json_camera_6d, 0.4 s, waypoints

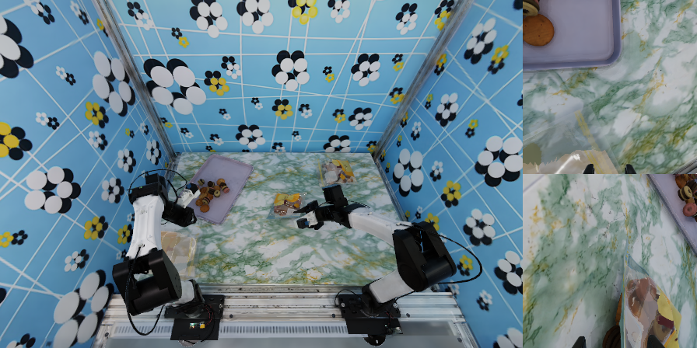R 152 177 883, -74 23 63, -28 -96 2, 39. L -259 170 797, 33 43 84, 88 19 -43, 20. Camera 886, -1 -63 -77
{"right": {"position": [0.152, 0.177, 0.883], "rotation": [-0.613, 0.166, -0.773, -0.284, -0.959, 0.019], "gripper": 0.039}, "left": {"position": [-0.259, 0.170, 0.797], "rotation": [0.342, -0.886, 0.314, 0.882, 0.187, -0.434], "gripper": 0.020}}

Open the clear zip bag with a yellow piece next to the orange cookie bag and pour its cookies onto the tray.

{"right": {"position": [0.178, 0.178, 0.857], "rotation": [-0.637, 0.267, -0.723, -0.322, -0.944, -0.065], "gripper": 0.028}, "left": {"position": [-0.146, 0.114, 0.822], "rotation": [0.761, -0.648, 0.010, 0.488, 0.562, -0.668], "gripper": 0.021}}
